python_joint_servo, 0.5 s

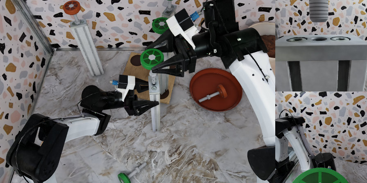R joints 20 118 131 -52 -85 -36, 350 4 425, -28 96 -6, 96 28 -1, 58. L joints -22 111 53 78 63 -17, 351 7 249, 8 -98 16, -100 -8 -1, 61. Camera 0 -10 853, 51 10 -85, 6 -100 -8
right.servo_j([0.356, 2.060, 2.292, -0.900, -1.487, -0.637])
right.gripper.move(0.058)
left.servo_j([-0.386, 1.936, 0.917, 1.359, 1.106, -0.294])
left.gripper.move(0.061)

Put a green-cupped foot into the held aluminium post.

right.servo_j([0.355, 2.013, 2.141, -0.786, -1.486, -0.635])
right.gripper.move(0.017)
left.gripper.move(0.020)
